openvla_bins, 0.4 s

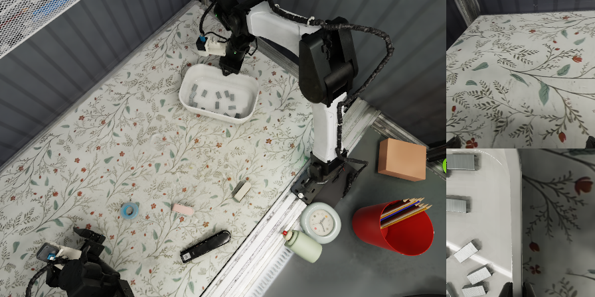R 10 -255 800, -26 31 91, 28 -88 38, 5. L -423 266 648, -84 -25 48, 45 -80 39, 96. Camera 760, 0 -27 -96

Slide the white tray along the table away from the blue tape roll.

127 128 128 128 127 129 0 128 128 128 128 128 128 255
